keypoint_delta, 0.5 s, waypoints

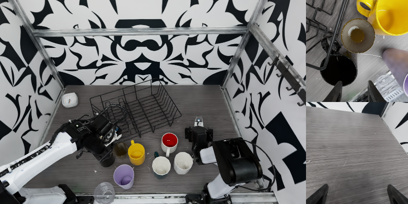R 257 831 480, 26 48 84, 96 -22 -17, 96. L -212 742 304, 12 98 13, 71 1 -70, 38. Camera 889, 0 78 63, 100 0 0

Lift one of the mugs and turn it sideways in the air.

R500500500 L500561500496500501503500495
